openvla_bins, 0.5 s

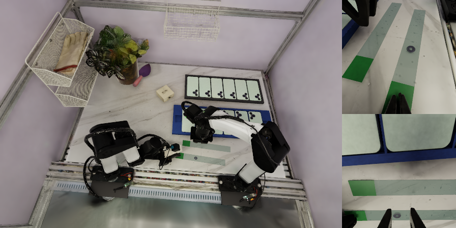R 142 137 917, -1 52 85, 99 11 -5, 21. L 34 209 923, 85 17 49, 11 87 -48, 3. Camera 919, 2 -49 -87

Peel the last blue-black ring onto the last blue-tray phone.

121 162 117 129 127 128 56 128 128 128 128 128 128 10
